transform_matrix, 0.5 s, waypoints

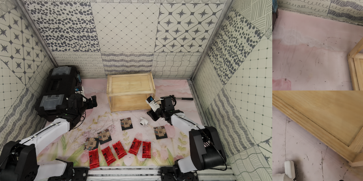R 351 -164 93, 51 47 -72, 68 -73 0, 43. L 396 244 174, 88 0 -48, 9 -98 16, 93. Camera -104 -49 882, 63 -2 -78, -1 -100 2
right matrix: 0.526 0.682 0.508 0.351 0.492 -0.731 0.473 -0.164 0.694 0.001 -0.720 0.093; gripper: 0.043
left matrix: 0.470 0.086 0.878 0.396 0.185 -0.983 -0.003 0.244 0.863 0.164 -0.478 0.174; gripper: 0.093

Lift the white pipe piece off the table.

right matrix: 0.444 0.840 0.312 0.328 0.682 -0.543 0.491 -0.122 0.582 -0.005 -0.814 0.086; gripper: 0.042
